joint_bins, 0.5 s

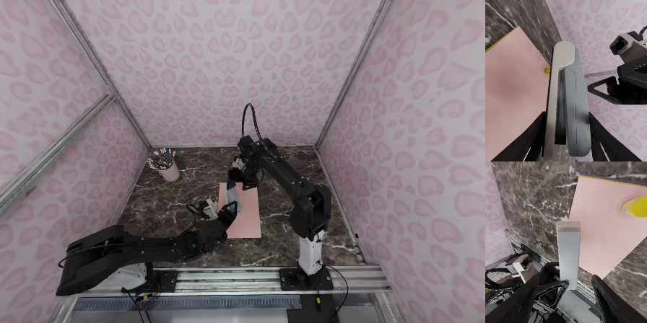R joints 29 114 113 -81 -28 17, 312 -36 190, -14 47 -87, 22 -84 -49, 73. L joints -68 89 32 37 -39 -85, 247 -17 135, 86 -43 -28, 11 -38 92, 54. Camera -47 -60 802, 64 0 -77, -1 -100 0

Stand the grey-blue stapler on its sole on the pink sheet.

134 127 108 149 129 134 209 128 128 128 128 129 128 127
